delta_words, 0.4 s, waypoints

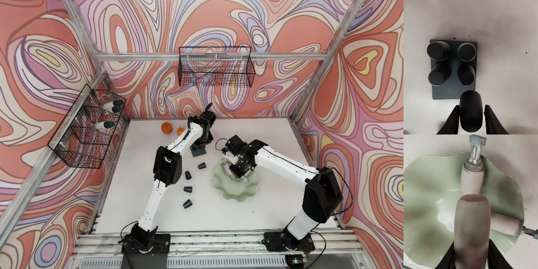R 170 776 401, -3 98 18, 77 -9 64, 33. L 0 814 599, 1 96 29, 93 -11 36, 30. Camera 896, 0 78 63, 100 1 0

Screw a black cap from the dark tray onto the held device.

R left 60 up 33 away 41 tipnear 4 cw 38 tipleft 30 close 33 L left 15 up 111 near 94 tipaway 17 ccw 25 tipright 24 close 30
